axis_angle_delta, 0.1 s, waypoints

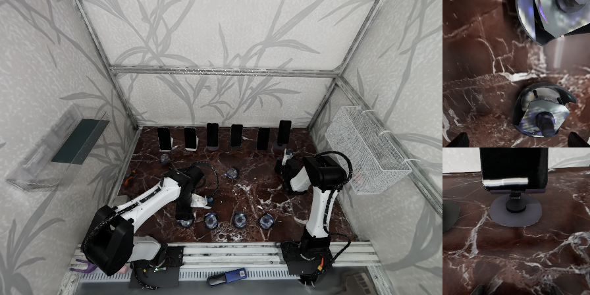R 459 -324 12, 92 -17 -36, -17 -98 1, 52. L 169 189 75, -1 -1 -100, -100 3 1, 84. Camera -122 76 854, 63 -5 -78, -4 -100 3

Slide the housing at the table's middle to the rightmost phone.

right position: 0.6 -0.2 1.6; rotation: -0.12 -0.99 -0.04 2.8; gripper: 5.0
left position: -0.9 0.4 0.1; rotation: -0.02 -0.27 -0.96 9.3; gripper: 8.4
